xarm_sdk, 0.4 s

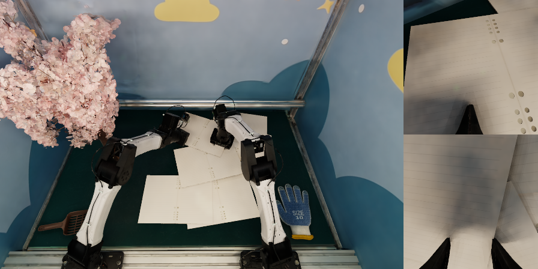R 503 -159 25, 19 6 -98, -33 -94 -12, 51. L 573 16 18, 60 -41 -69, -56 -83 0, 0. Camera -130 -63 885, 63 -1 -78, 0 -100 1
right.set_servo_cartesian([503.3, -159.5, 24.9, -172.9, -9.3, -20.5])
right.set_gripper_position(469)
left.set_servo_cartesian([573.2, 15.9, 17.5, 179.8, -46.8, -33.6])
left.set_gripper_position(0)

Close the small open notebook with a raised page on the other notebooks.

right.set_servo_cartesian([511.7, -137.5, 45.0, -168.3, -18.5, -20.9])
right.set_gripper_position(464)
left.set_servo_cartesian([557.8, 16.3, -8.3, 178.2, -42.4, -33.3])
